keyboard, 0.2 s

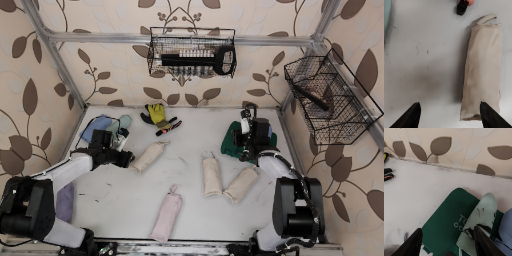R 215 728 588, -16 53 83, 98 -2 19, 62. L -286 799 509, 26 81 53, 91 -2 -41, 70. Camera 885, 0 77 64, 100 0 0

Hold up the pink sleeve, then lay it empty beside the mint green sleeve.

R> a4 r1 s2 q3 x1 L> d13 s18
